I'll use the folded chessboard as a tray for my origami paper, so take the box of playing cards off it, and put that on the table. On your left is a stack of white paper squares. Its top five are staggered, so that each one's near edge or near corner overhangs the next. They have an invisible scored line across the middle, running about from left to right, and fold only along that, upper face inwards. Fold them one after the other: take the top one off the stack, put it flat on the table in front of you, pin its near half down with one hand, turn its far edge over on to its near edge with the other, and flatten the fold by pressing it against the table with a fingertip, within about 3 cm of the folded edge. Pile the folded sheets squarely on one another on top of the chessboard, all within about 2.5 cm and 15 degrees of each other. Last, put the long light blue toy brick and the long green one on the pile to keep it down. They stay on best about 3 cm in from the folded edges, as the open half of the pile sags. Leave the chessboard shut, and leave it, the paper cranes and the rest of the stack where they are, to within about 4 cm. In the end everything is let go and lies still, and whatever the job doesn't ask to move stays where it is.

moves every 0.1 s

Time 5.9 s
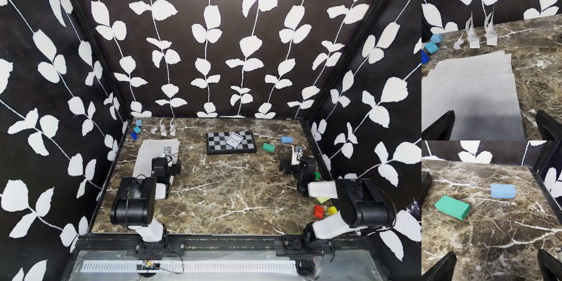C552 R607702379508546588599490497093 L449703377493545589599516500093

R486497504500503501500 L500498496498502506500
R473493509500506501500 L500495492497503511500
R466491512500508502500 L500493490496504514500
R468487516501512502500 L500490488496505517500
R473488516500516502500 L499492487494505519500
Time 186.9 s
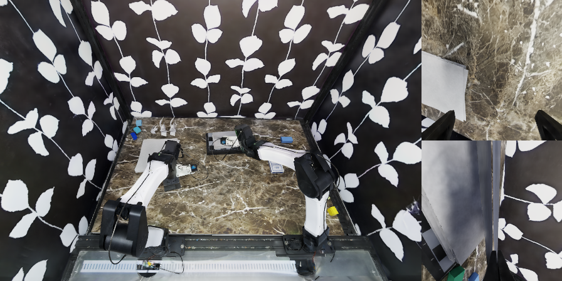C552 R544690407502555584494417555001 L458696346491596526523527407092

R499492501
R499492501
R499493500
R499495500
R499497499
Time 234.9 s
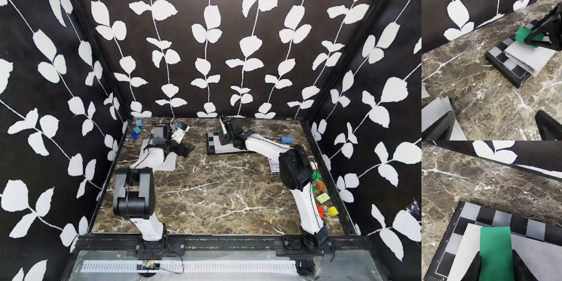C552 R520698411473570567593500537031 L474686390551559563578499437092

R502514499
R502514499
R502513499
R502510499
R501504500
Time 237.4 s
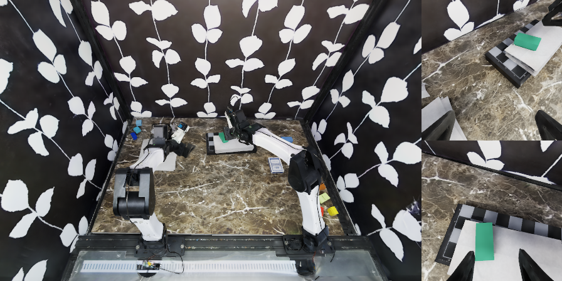C552 R527685409478571567595499532051 L474686390551559563578499437092

R548491494500514500500
R551494494500515500500
R539488495502512501500
R539483497504512503500
R540483497505511503500
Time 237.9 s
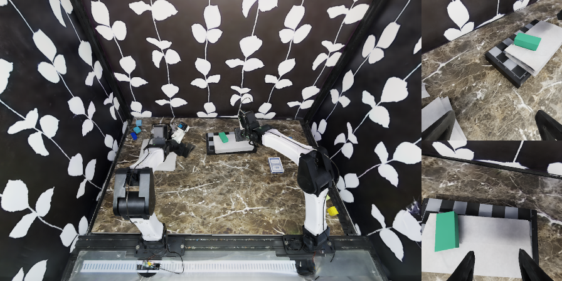C552 R544687407489574566598497519051 L474686390551559563578499437092

R547485497504512503500
R536485500505510503500
R535487501505509503508
R535491500504507503508
R540495499503506502500
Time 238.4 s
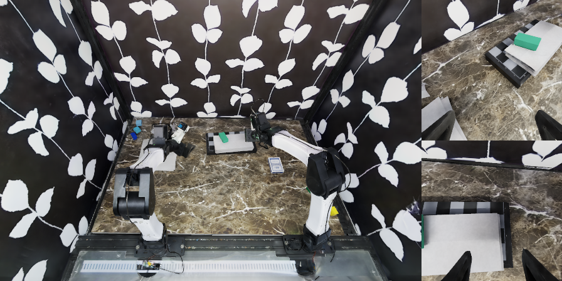C552 R559689407497574567600497508058 L474686390551559563578499437092

R544496501503505503507
R542497501503503503507
R536497500503501503500
R535497501503500503507
R535498501503499503507
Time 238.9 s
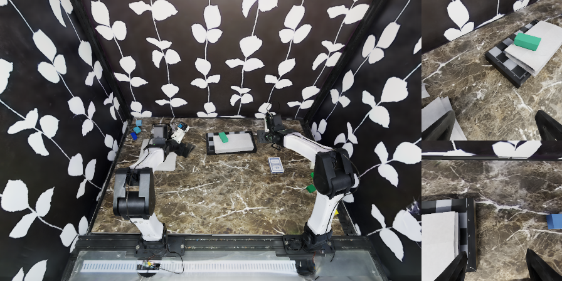C552 R578694408502576565600498500069 L474686390551559563578499437092

R534498501503499503500
R535498500503499502508
R534498501503499502508
R533498501503498502500
R534499501502499502507
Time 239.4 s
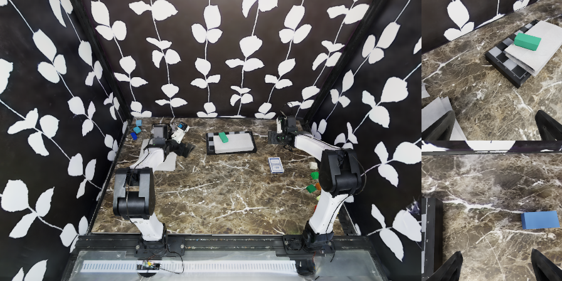C552 R594698409503577563600498497080 L474686390551559563578499437092

R534502500502499502507
R531505500
R520506499
R515507499500497501507
R511508499500497501507
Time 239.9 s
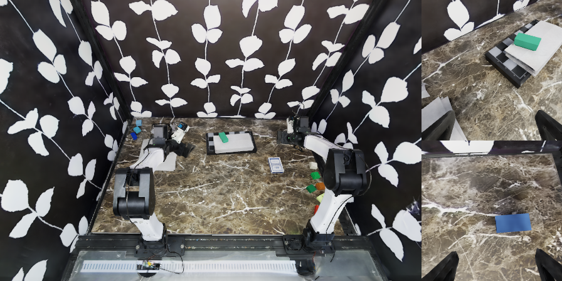C552 R607699410504577564600498496090 L474686390551559563578499437092

R512510498
R513509499499499501500
R510508499
R507507499
R505505500
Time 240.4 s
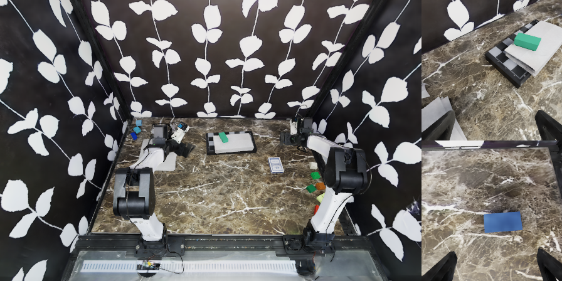C552 R612702410504578562600498496092 L474686390551559563578499437092

R506504500
R507504500
R506503501
R503502501
R499502500
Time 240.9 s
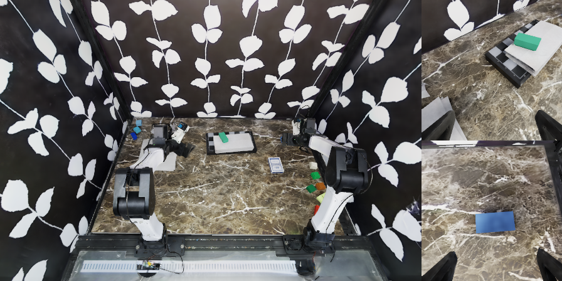C552 R615703410504578562600498496092 L474686390551559563578499437092

R497501501
R497500501
R498501500
R499502499
R500503498
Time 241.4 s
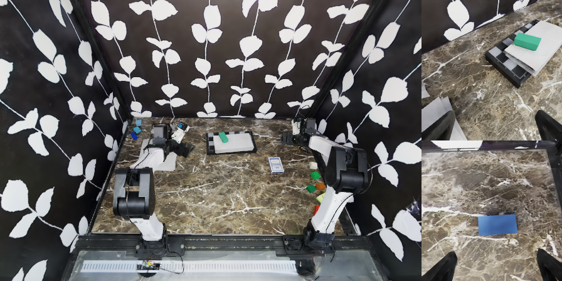C552 R614702411503577564600499497092 L474686390551559563578499437092

R500503497
R501502498
hold
hold
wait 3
R502506509504498500500
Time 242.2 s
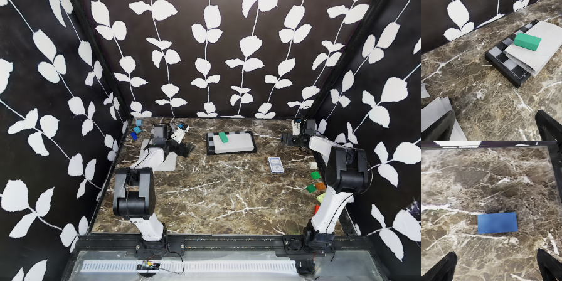C552 R615703410502578563600499497092 L474686390551559563578499437092

R504513518507495500500
R503513517507496500500
R502517518506495500500
R500512518507495500500
R499507517507496500500
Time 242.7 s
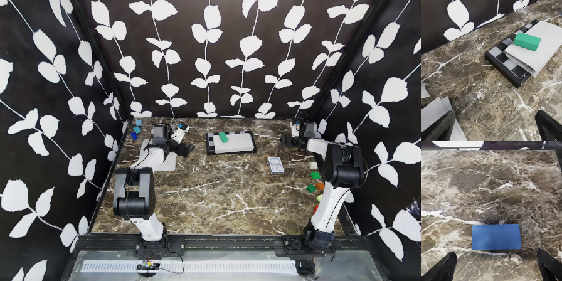C552 R616710415499574568600500502092 L474686390551559563578499437092

R500507515505497500500
R500505513504498500500
R499506513503499500500
R500503511
R500500512503499500500
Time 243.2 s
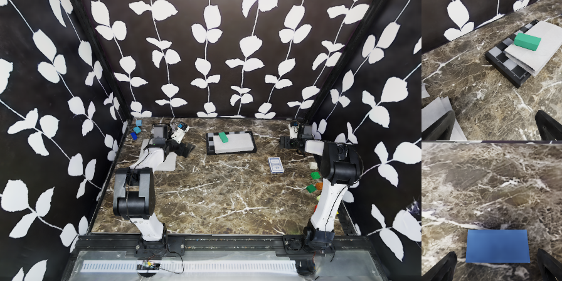C552 R616715417498573568600500503092 L474686390551559563578499437092

R500497513504499500500
R500498514504500500500
R500500513503500500500
R500500512
R500497511
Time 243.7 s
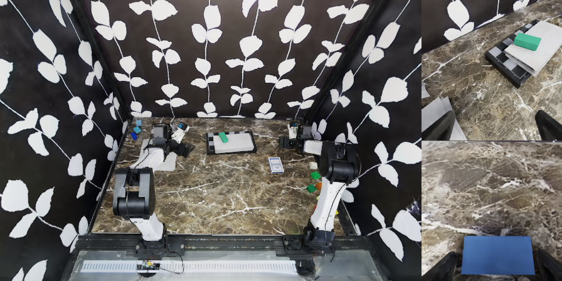C552 R616717419498573569600500503092 L474686390551559563578499437092

R499495510503500500500
R499494509
R499494508
R499495508
R499495508
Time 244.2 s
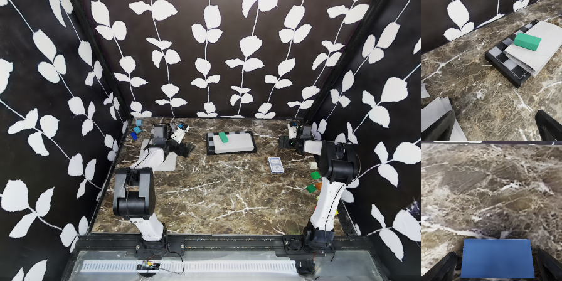C552 R616717420498572569600500503092 L474686390551559563578499437092

R499495507
R499497504
R499499501
hold
hold
hold
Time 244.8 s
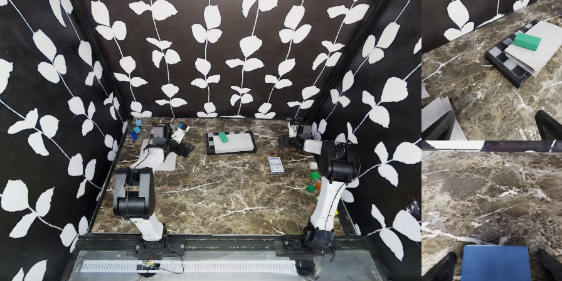C552 R616716421498571571600499503092 L474686390551559563578499437092

R500501500500500500460
R500501500500500500460
R500501499500500500475
R500501499500500500486
R500501499500500500486
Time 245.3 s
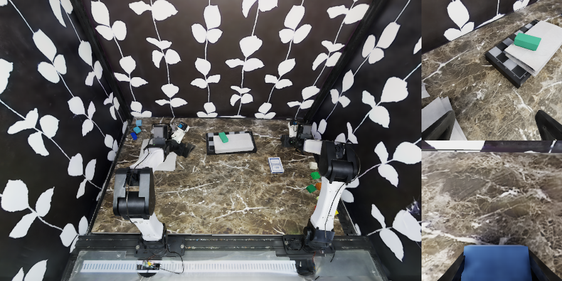C552 R616715421498570571600499503063 L474686390551559563578499437092

R500501499500500500486
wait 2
R498482498
R497463498
R487450498
R479436499501499500490
R466438500
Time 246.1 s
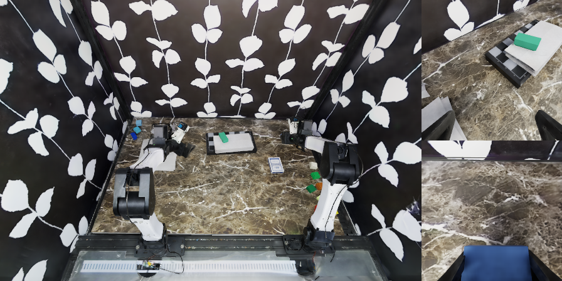C552 R613707421496571570600501504063 L474686390551559563578499437092

R459449498
R461464494500499499490
R463473493
R465472494
R466467496502502499490
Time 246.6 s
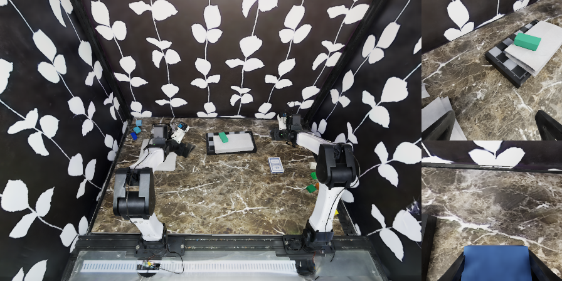C552 R595700420493573568600501509063 L474686390551559563578499437092

R463464497503501499490
R462465498504501499490
R466468498504501499490
R464473497503501499490
R464476497503502499490
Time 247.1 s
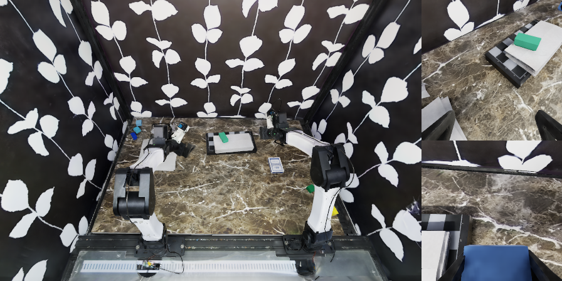C552 R579696419491573568599501512063 L474686390551559563578499437092

R467477498503502499490
R465482498502502499490
R465488498
R467493498501502498490
R466499497
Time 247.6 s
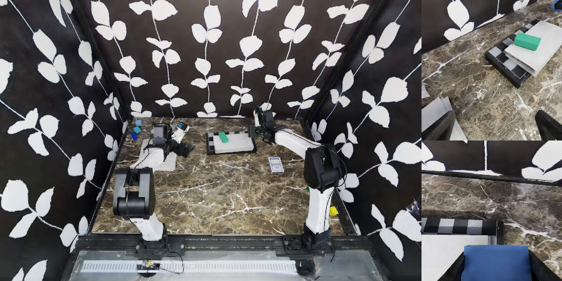C552 R561691418489570571599501514063 L474686390551559563578499437092

R468502496499502498490
R472500498
R480497499
R486498500500502498490
R490500500500502498490
